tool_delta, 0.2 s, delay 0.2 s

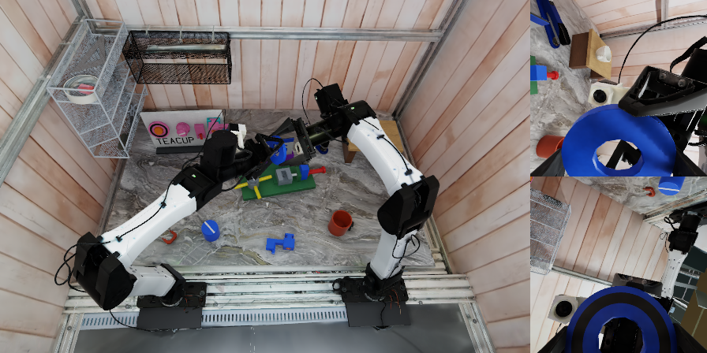R 49 631 489, -91 37 -21, 34 36 -87, 79. L 35 629 481, 77 28 57, 33 -95 2, 80. Camera 950, 2 84 54, 100 -2 0

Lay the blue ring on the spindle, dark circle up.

R500500500500500499492 L500499500501500500514
